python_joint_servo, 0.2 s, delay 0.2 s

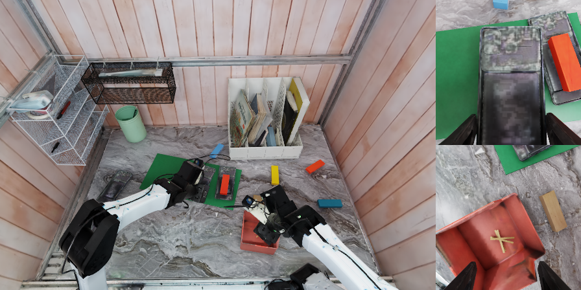R joints 23 55 41 -53 0 -25, 195 -219 115, 35 16 -92, 72 -68 15, 65. L joints -41 112 75 -20 -8 -11, 379 8 66, 50 -25 -83, -46 -89 -1, 75. Camera -77 -55 889, 63 -4 -78, -9 -100 -2
right.servo_j([0.409, 0.955, 0.709, -0.919, 0.002, -0.432])
right.gripper.move(0.065)
left.servo_j([-0.712, 1.954, 1.305, -0.343, -0.134, -0.192])
left.gripper.move(0.075)

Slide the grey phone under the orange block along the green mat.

right.servo_j([0.453, 1.061, 0.816, -0.906, 0.060, -0.253])
right.gripper.move(0.090)
left.servo_j([-0.641, 1.930, 1.283, -0.338, -0.093, -0.142])
left.gripper.move(0.058)
